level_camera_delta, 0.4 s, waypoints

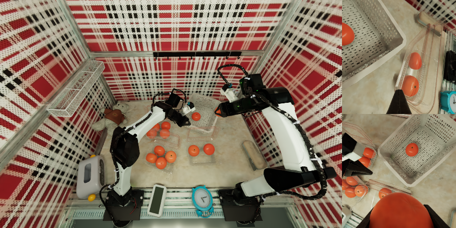R 261 460 395, -31 84 44, 92 16 34, 61. L 108 596 411, 73 68 0, 36 -38 -85, 0. Camera 796, 0 77 64, 100 0 0

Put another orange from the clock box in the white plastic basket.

R499574651522491500493 L500500500
